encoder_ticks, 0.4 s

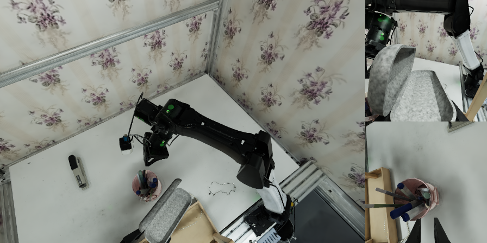R joints 29 128 125 -74 -35 -39, 377 4 177, -9 60 -80, 93 -23 -28, 18. L joints -32 43 11 33 40 -3, 170 69 223, 31 -95 1, -95 -31 4, 65. Camera 151 1 757, 44 -28 -86, -54 -84 0
2380,3508,3473,1205,1647,1602,18,1684,2543,2171,2426,2500,2009,65

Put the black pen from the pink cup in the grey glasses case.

2380,3531,3465,1215,1630,1609,18,1684,2543,2171,2426,2500,2009,25
